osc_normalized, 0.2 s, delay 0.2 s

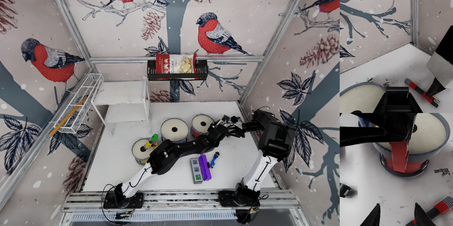R 371 -331 108, 19 75 -64, 97 -26 -1, 44. L 387 -259 178, 86 -45 -23, -49 -86 -16, 25. Camera -124 59 879, 65 -1 -76, -1 -100 0

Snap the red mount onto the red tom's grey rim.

[0.000, 0.000, 0.000, 0.000, 0.000, 0.000, 0.06, -0.001, 0.002, 0.001, -0.005, 0.000, -0.011, 1.00]
